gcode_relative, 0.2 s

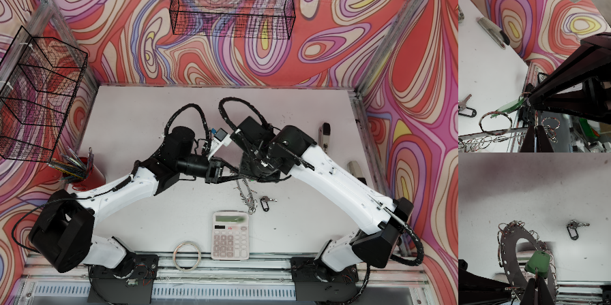R 217 -75 235, 26 15 -95, -14 -97 -19, 2. L 212 -34 228, -12 -97 -21, -59 -10 80, 2. Camera -123 -5 932, 50 0 -87, 1 -100 1

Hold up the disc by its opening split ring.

T1 G91 G1 X0.3 Y0.4 Z0.4 A0.1 B0.0 C-0.1 S0.0
T2 G91 G1 X-0.3 Y0.2 Z0.4 A-0.1 B-0.3 C-0.2 S0.0
